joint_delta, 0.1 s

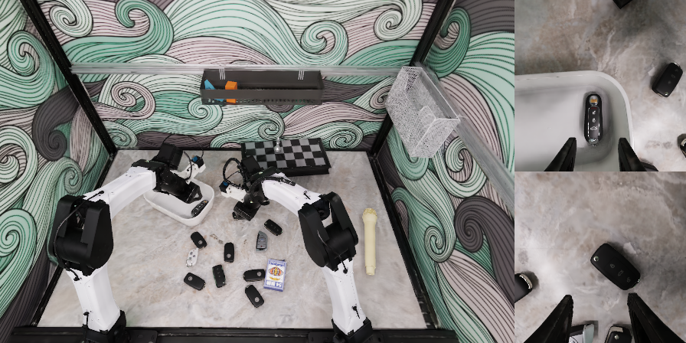R joints 32 124 96 -45 -13 -29, 391 -14 67, 15 35 -93, 89 -45 -3, 49. L joints -13 112 85 -40 15 16, 432 152 103, 32 -34 -89, -57 -82 11, 38. Camera -127 -63 887, 65 0 -76, 1 -100 0

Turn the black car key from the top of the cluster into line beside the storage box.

R457613671341373157499 L504389429485502504499
